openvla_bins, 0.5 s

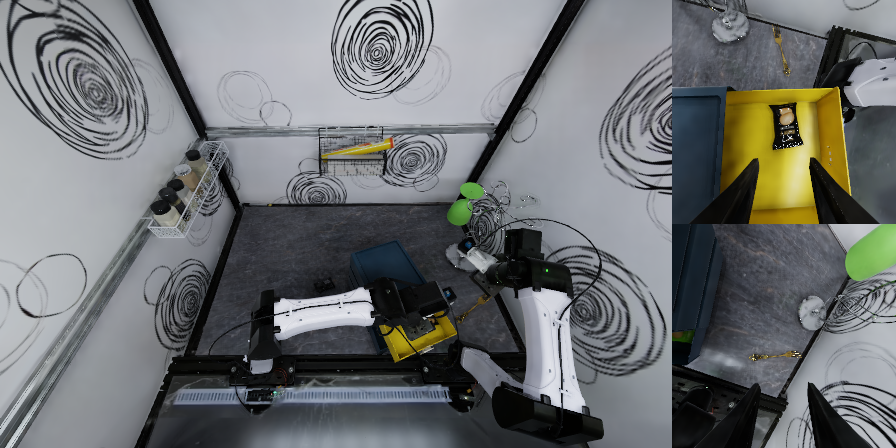R 429 150 693, 12 22 97, 76 -65 5, 49. L 226 257 644, 51 40 76, 33 73 -60, 54. Camera 893, 0 -65 -76

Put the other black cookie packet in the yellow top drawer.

128 128 128 128 128 128 137 83 131 104 126 132 126 151
